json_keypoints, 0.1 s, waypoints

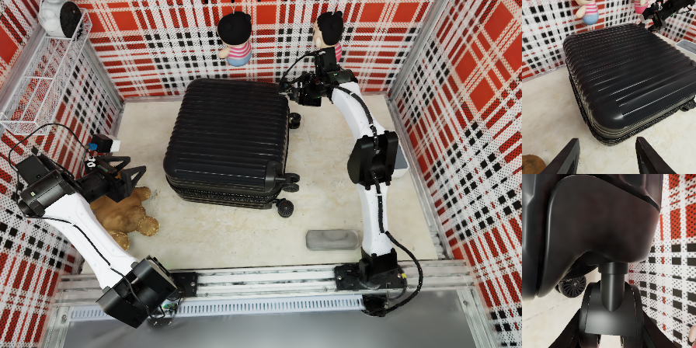R 584 -141 182, 56 36 -75, 81 -7 58, 45. L 228 318 316, 74 -52 -43, -57 -82 2, 49. Camera -166 17 930, 50 -1 -86, -4 -100 -1
{"right": {"points": [517.5, -184.5, 271.6, 557.9, -139.0, 163.2, 610.9, -143.4, 200.6]}, "left": {"points": [139.9, 380.2, 367.5, 208.8, 289.4, 316.7, 247.9, 345.6, 315.4]}}

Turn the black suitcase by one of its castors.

{"right": {"points": [505.5, -165.4, 263.8, 559.9, -114.8, 168.9, 578.9, -114.4, 182.9]}, "left": {"points": [139.2, 378.9, 367.2, 208.4, 288.0, 316.7, 247.8, 345.2, 315.4]}}
